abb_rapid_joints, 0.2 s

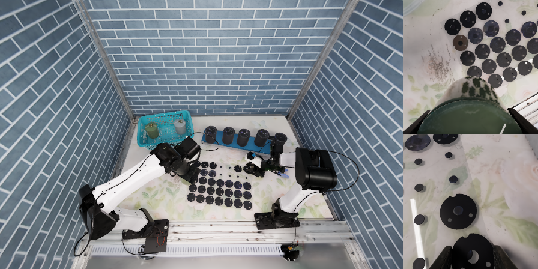R joints -12 95 35 -16 -46 -72, 278 -238 17, 28 67 -68, 91 -41 -2, 44. L joints -51 75 73 -70 -4 -15, 185 102 202, 25 -17 -95, -58 -82 0, 78. Camera -154 53 883, 63 -3 -78, -6 -100 -1
T_ROB_R: MoveAbsJ [-12.2,95.4,34.5,-15.8,-45.9,-71.9], vmax, fine, tool0;
T_ROB_R: g_MoveTo 43.5;
T_ROB_L: MoveAbsJ [-50.8,75.5,73.1,-69.9,-4.4,-14.7], vmax, fine, tool0;
T_ROB_L: g_MoveTo 77.7;

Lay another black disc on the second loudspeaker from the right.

T_ROB_R: MoveAbsJ [-11.4,93.2,34.2,-14.8,-45.1,-71.2], vmax, fine, tool0;
T_ROB_R: g_MoveTo 33.1;
T_ROB_L: g_MoveTo 66.3;
